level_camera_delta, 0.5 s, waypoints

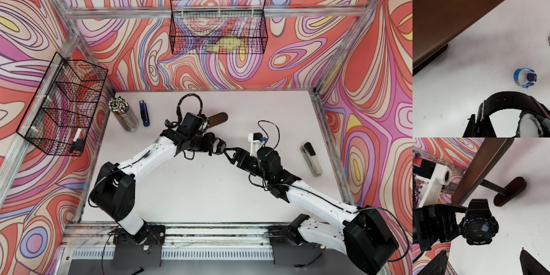R 80 768 361, -69 38 61, 56 82 11, 75. L -2 805 417, 54 79 28, 84 -48 -26, 7. Camera 938, -2 87 49, 100 2 0

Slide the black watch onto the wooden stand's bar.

R465512531500497499497 L500500500500500500495
